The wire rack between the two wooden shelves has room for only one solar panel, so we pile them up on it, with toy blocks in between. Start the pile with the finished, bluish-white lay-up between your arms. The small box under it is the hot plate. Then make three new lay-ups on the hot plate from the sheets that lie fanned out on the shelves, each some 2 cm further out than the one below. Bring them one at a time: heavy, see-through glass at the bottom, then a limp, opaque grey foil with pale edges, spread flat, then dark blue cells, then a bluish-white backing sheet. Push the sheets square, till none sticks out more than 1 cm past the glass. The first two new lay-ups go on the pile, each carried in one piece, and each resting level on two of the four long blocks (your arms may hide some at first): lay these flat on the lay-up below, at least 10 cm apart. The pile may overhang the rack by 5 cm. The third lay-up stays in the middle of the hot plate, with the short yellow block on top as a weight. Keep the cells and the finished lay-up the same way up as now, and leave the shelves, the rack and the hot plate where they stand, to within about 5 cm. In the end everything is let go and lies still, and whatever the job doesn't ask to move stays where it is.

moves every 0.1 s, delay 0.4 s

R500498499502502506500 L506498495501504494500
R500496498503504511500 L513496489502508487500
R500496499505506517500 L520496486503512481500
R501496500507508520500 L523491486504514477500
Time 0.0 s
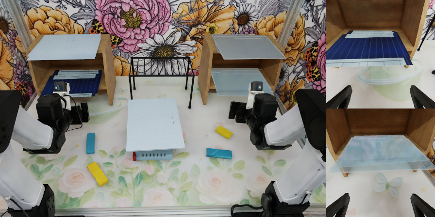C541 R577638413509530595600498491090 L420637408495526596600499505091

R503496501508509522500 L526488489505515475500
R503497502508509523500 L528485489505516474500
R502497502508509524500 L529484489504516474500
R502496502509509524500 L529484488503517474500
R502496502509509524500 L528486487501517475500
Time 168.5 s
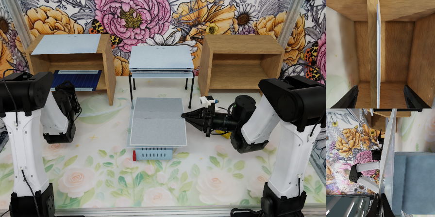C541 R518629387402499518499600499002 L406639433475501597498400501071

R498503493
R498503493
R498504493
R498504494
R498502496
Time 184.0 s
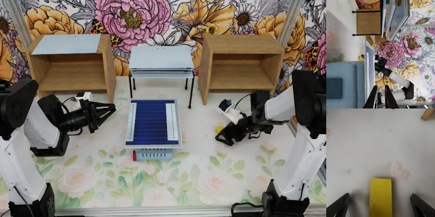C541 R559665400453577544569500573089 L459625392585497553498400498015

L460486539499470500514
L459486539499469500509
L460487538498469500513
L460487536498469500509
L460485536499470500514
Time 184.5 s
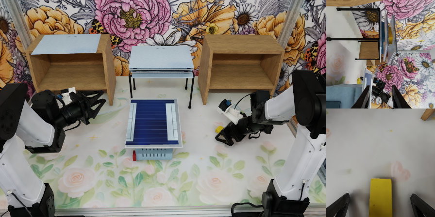C541 R559665400453577544569500573089 L448621403564499577498400500036

L460485535499470500509
L460485534498470500513
L460485533498470500509
L460486531498470500513
L459487530498469500509
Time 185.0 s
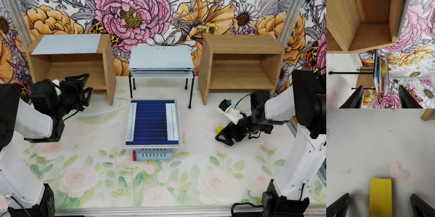C541 R559665400453577544569500573089 L434616415532500595499400501058

L459491530497469499512
L460496531496469499508
L470503522495478499505
L474506521495483499505
L478508521496487499505
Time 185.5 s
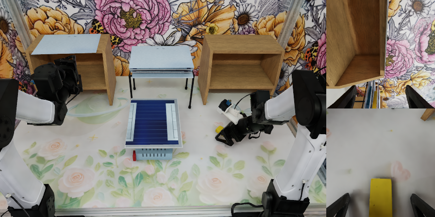C541 R559665400453577544569500573089 L421606426498499600499400499078

L480506525497488499500
L484506521497491499500
L488507518497494499500
L491507517498497499500
L492508517
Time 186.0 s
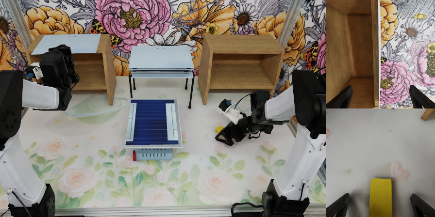C541 R559665400453577544569500573089 L412603434474501597499400500088

L492509516
L492507514
L493505514
L494503511501499499482
L494503509501499499482
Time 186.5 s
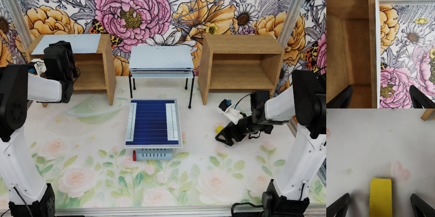C541 R559665400453577544569500573089 L409603439469502595499400501088

L494504507501499499490
L495503506
L495503506
L495503506
L495503507
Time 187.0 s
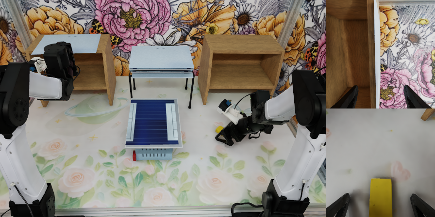C541 R559665400453577544569500573089 L408602441469502595499400502071

L495503506
L496502505
L497500503
L499496502
L500496501
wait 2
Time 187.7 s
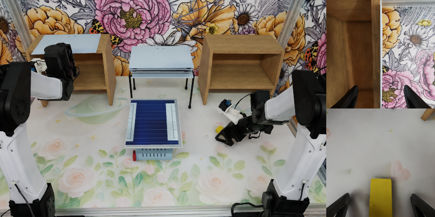C541 R559665400453577544569500573089 L407604442468502595499400502071

hold
L500502500
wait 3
L500502500
hold
hold
L500501500500500500460
L500499500500500500460
L499499500500500500460
L499499500500500500468
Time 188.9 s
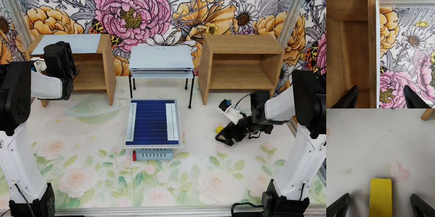C541 R559665400453577544569500573089 L407603443468501595498400500071

L500499500500500500478
hold
hold
hold
hold
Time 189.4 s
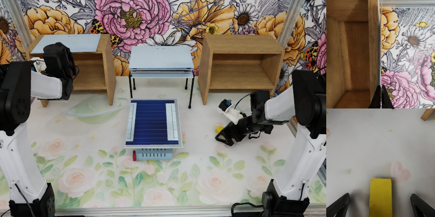C541 R559665400453577544569500573089 L407603443468501595498400500002

hold
L502488490500502500500
L503477480500505500500
L508470468501513500500
L511466457502519500500
L511475464502517500500
L519488467500521500500
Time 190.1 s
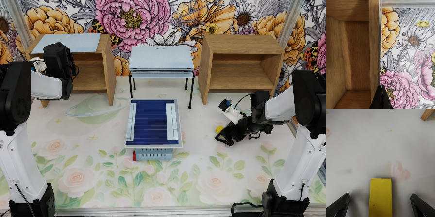C541 R559665400453577544569500573089 L407603443468502595498400501001

L528500468498525500500
L535508462496528501500
L539503459498529501500
L532499469500523501500
L533501470500523501500
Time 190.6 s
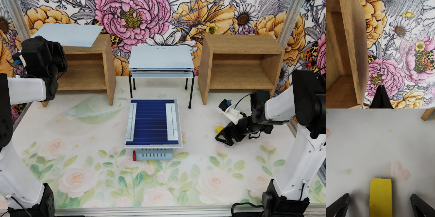C541 R559665400453577544569500573089 L409591431486497599498400497001

L534506469499523501500
L528507472499519501500
L531504469500521501500
L532502466501523501500
L527503470501519501500
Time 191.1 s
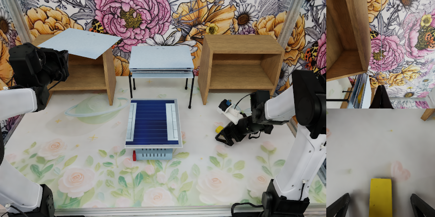C541 R559665400453577544569500573089 L420592420515500599498400500001

L529502466501520501500
L531502463501523501500
L524503469501518501500
L526503466501520500500
L529504463501522500500
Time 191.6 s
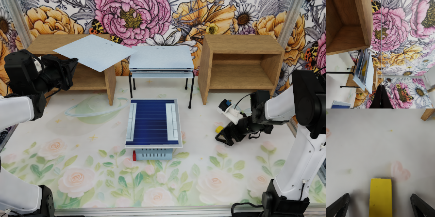C541 R559665400453577544569500573089 L429594412537500593498400501001

L523504468501518500500
L525501465502520500500
L528501462503522500500
L523501467503519500500
L527503464504521500500
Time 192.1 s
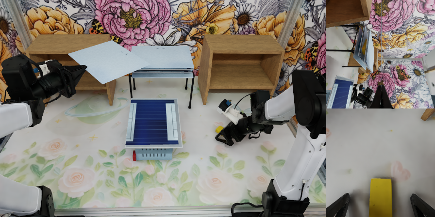C541 R559665400453577544569500573089 L440595402560500580498400502001

L529504462504523499500
L525505467504519499500
L527511469504520500500
L529518472504520500500
L527522475503519500500
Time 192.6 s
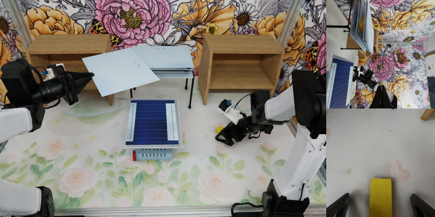C541 R559665400453577544569500573089 L447595394575499566497400502001

L526529481501516500500
L523531486503513501500
L524536489503512501500
L517528491503509501500
L514528494505507501500
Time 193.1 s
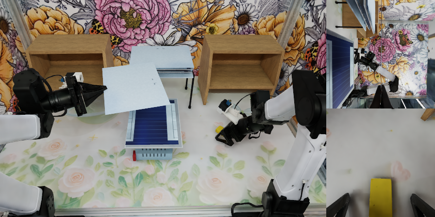C541 R559665400453577544569500573089 L459602385590497544496400502001

L512526495507505501500
L513530496506505502500
L512529495505505502500
L507515495506503501500
L505512495506502501500
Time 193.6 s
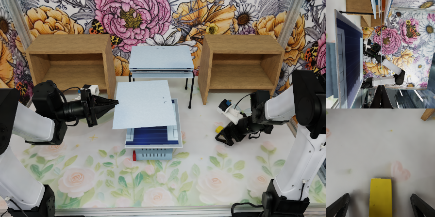C541 R559665400453577544569500573089 L466615384595499532497400505001

L503511494506501500500
L504513494505501500500
L503514494503501500500
L503511493503501500500
L503509493503501500500
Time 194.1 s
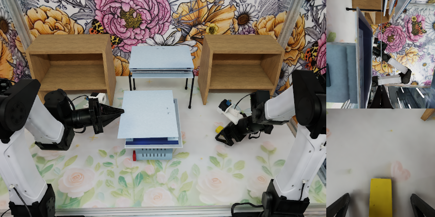C541 R559665400453577544569500573089 L469624385596500528498400505001

L503510493
L503510493
L503509493
L503506493
L502503493
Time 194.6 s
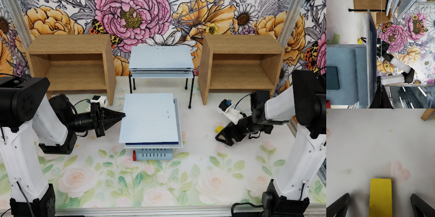C541 R559665400453577544569500573089 L469629385596499528498400502001

L502503493
L502503493
L502502494
L501501497
hold
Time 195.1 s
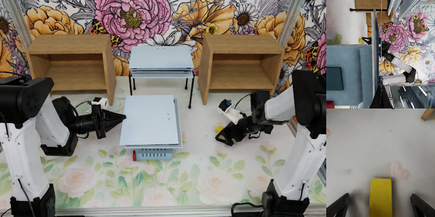C541 R559665400453577544569500573089 L469631385596499527498400502001

hold
hold
L500499500500500500520
L500499500500500500520
L486500500500500501514
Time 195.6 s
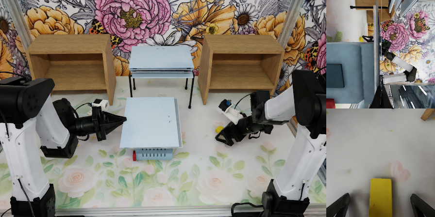C541 R559665400453577544569500573089 L470632384596499527498400502001

L475500500
L475501500
L485499506499497500500
L497498509499494500500
L500498509499495499481
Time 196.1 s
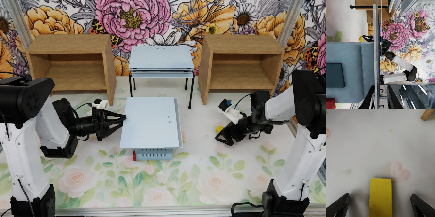C541 R559665400453577544569500573089 L469632384596499527499400501020

L500499508499496499481
L505498505499497499493
L509498504
L511498503
L507498504
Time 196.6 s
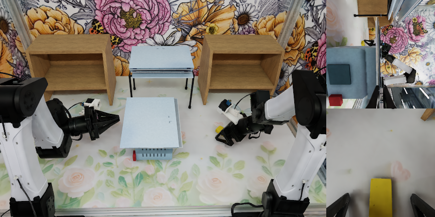C541 R559665400453577544569500573089 L464632385595499531499400500004

L505498505
L505498505
L507498504
L508498504
L507498504
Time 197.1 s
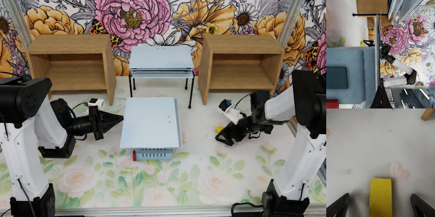C541 R559665400453577544569500573089 L467632386595499532499400500000

L504498504
L501498505
L499498505
L499498504
L499498504
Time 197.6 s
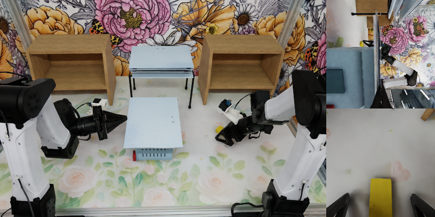C541 R559665400453577544569500573089 L470632386595499532499400500000

L499498504
L500499503
L500499503
L500499503
L500498502
L500498501
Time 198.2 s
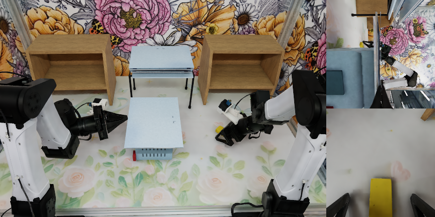C541 R559665400453577544569500573089 L470632386594499533499400500000

hold
hold
hold
hold
hold
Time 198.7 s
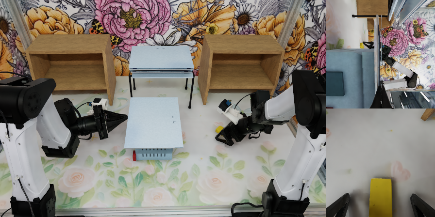C541 R559665400453577544569500573089 L470632387594499533498400501000

R499500500500499499460 L488496497500498500514
R499500500500499499460 L476492494500497501506
R499500500500499499460 L474486494499490502511
R499499500500499500465 L477484496497484504505
R499499500500500500474 L485486497495481505518
R499499500500500500487 L485491502492477505513
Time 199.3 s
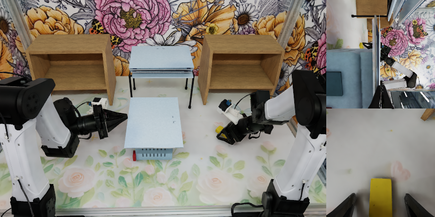C541 R559665400454577544569500573061 L469631387594499534498400501006

R499499500500500500487 L484499505489475505519
R500499500500500500487 L483504506486474505512
R498486499 L482505506486473506518
R494473499 L481506507485473506513
R486462497 L481508507485475506518
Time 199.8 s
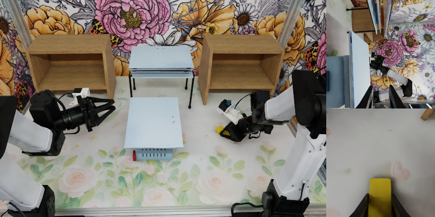C541 R559665400454577544569500573029 L461616385585499553501400495028

R478454499 L481507508486477506511
R473456497 L482504508488479506506
R472461494 L487506506491485505500
R472464493498502502490 L491509505493490504500
R471464493499502502490 L494512505495494503500
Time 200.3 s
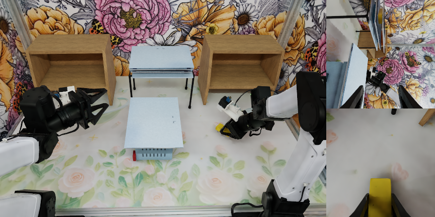C541 R558659399454577544568499573029 L456610385565507575504400505057

R471462494500503502490 L497508504497497502500
R471460494500503502490 L499504503
R472459494500503502490 L500502503
R472459495501504502490 L501502502
R472460493501504502490
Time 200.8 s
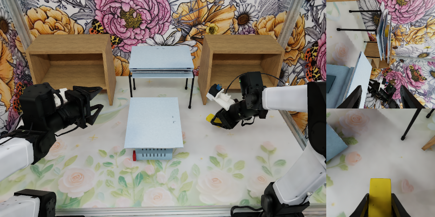C541 R547646397453577543566499575029 L452610385553515583506401514060

R473460493501504502490
R472460493501504502490 L500498501
R471460494501504502490 L500498501
R470462493501504502490 L500497501
R467468492501504502490 L500496500
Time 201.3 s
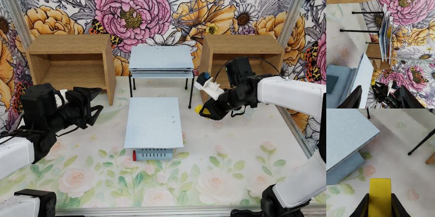C541 R534631394451576543566500575029 L452612386552517584507402516060

R464475492501504501490 L500496500
R463480492500504501490 L500497500
R461490494500504501490 L499498500
R460497496500505500490 L500498500
R460501496500505500490 L500498500
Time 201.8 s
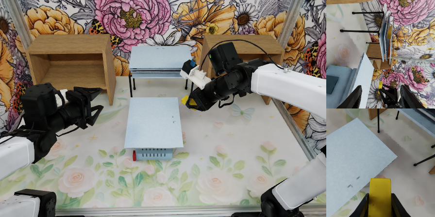C541 R520619390450575543565500576029 L452612386552517584508402516060

R460503499500505501490 L500498500
R464503502502505502490
R468503504503505503490
R471501504503505503490
R479495507504504504490
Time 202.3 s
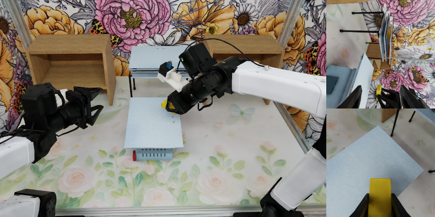C541 R504619384452578540564501577029 L452611386552517584508402516060

R484495508504504505490
R489496509505504505490
R489500507504503504490
R490505505503502503490
R492509503502501502490
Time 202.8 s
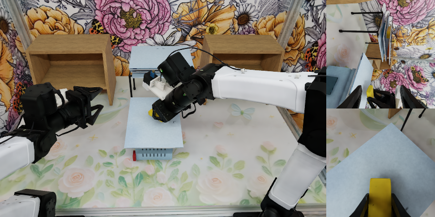C541 R495625382455580539566501575029 L452611386552517584508401515060

R493511502
R493510502502501502490
R492509502502501502490
R493506502502501502490
R494503503502501502490
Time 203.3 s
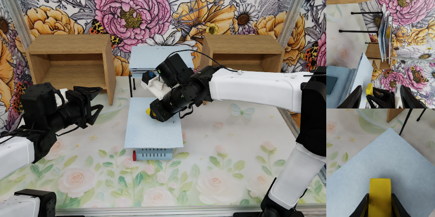C541 R493626383454579541567501574029 L452611386552517584508401515060

R495501503502501502490
R495500502502502502490
R496501502
R496501502
R497501501
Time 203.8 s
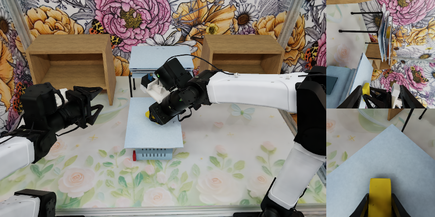C541 R492628383453578541567501575029 L452611386552517584508401515060

R498501501
hold
hold
hold
hold
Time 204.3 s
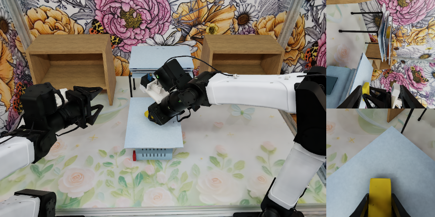C541 R491629383453577543568501574029 L452611386552517584508401515060

hold
R499502499
R499503499
R499503499500500500540
R500501500500500500540
R500499500500500500540
R500499501500500500515
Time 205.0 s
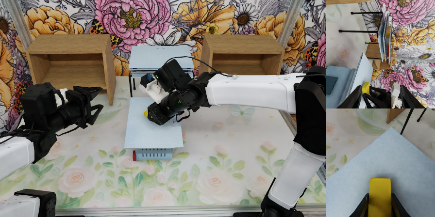C541 R491629383453577543568501573029 L452611386552517584508401515060

R503484498500500500508
R505469495
R516451494
R525433494501502502500
R538444496502503503493
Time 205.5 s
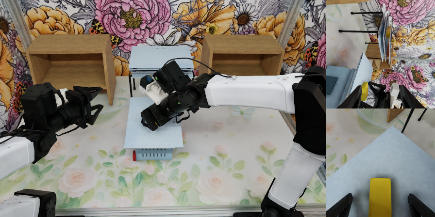C541 R491630383453577543568501573082 L452611386552517584508401515060

R548463498501504502493
R554486500499504499500
R540500498497501497500
R537503496497500497494
R538500496498500499494
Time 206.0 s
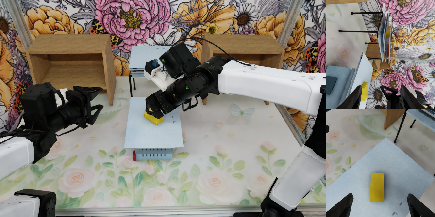C541 R497614383453575546570501571078 L452611386552517584508401515060

R546497497499501500500
R537493497
R534493496500500501494
R533497496499499500494
R536499495498500500500
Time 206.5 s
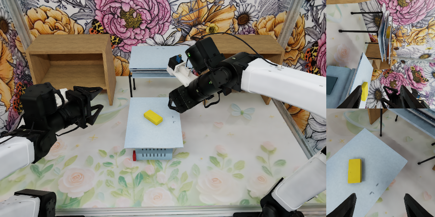C541 R513614385458577548575500566070 L452611386552517584508401515060

R534498496
R520497493
R515497492500497501500
R513498492
R515498493500499501500
